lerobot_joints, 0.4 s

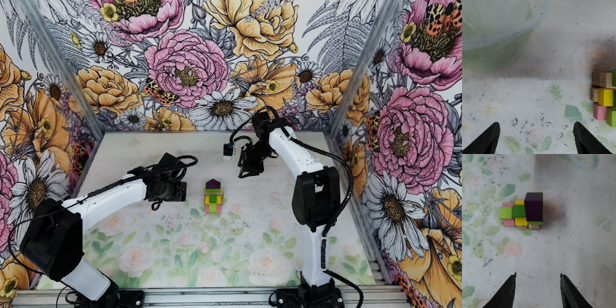R joints 16 118 110 -72 -28 -71, 392 -106 165, 1 49 -87, 100 0 1, 48. L joints -31 93 64 -40 -12 -28, 331 148 107, 41 0 -91, 0 -100 0, 78. Camera -139 -58 884, 65 -1 -76, -1 -100 0
{"right_j1.pos": 16.3, "right_j2.pos": 118.5, "right_j3.pos": 109.7, "right_j4.pos": -71.8, "right_j5.pos": -27.9, "right_j6.pos": -71.0, "right_grip.pos": 51, "left_j1.pos": -30.5, "left_j2.pos": 92.9, "left_j3.pos": 64.5, "left_j4.pos": -40.2, "left_j5.pos": -12.3, "left_j6.pos": -28.3, "left_grip.pos": 84}

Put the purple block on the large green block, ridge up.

{"right_j1.pos": 16.3, "right_j2.pos": 117.1, "right_j3.pos": 109.6, "right_j4.pos": -73.2, "right_j5.pos": -29.0, "right_j6.pos": -70.9, "right_grip.pos": 51, "left_j1.pos": -30.5, "left_j2.pos": 92.9, "left_j3.pos": 64.5, "left_j4.pos": -40.2, "left_j5.pos": -12.3, "left_j6.pos": -28.3, "left_grip.pos": 84}
